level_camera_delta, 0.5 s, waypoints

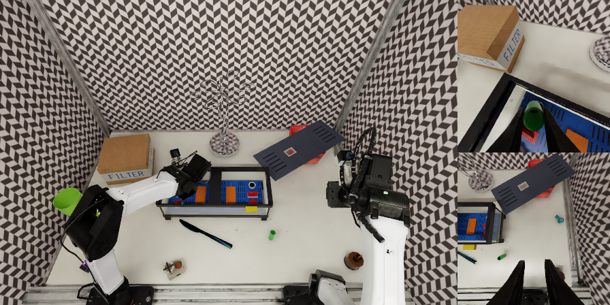R 305 619 356, 0 81 58, 100 0 0, 31. L -196 772 505, -37 69 63, 90 11 41, 27. Camera 889, 0 78 63, 100 1 0

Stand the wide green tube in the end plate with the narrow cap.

R500500500500500500501 L500506499500500500493
